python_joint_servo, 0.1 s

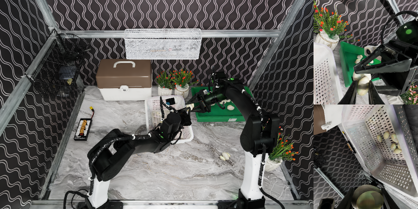R joints 9 122 113 -67 -53 41, 426 -105 189, 1 82 -57, -43 -52 -74, 41. L joints -49 112 64 40 -16 -42, 404 -89 195, 83 -54 -13, -34 -69 64, 19. Camera -124 56 884, 63 0 -78, 0 -100 0
right.servo_j([0.148, 2.135, 1.964, -1.177, -0.934, 0.707])
right.gripper.move(0.041)
left.servo_j([-0.861, 1.948, 1.125, 0.699, -0.280, -0.740])
left.gripper.move(0.019)

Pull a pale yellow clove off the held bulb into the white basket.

right.servo_j([0.148, 2.137, 1.973, -1.189, -0.929, 0.693])
right.gripper.move(0.035)
left.servo_j([-0.853, 1.814, 1.025, 0.562, -0.282, -0.728])
left.gripper.move(0.012)
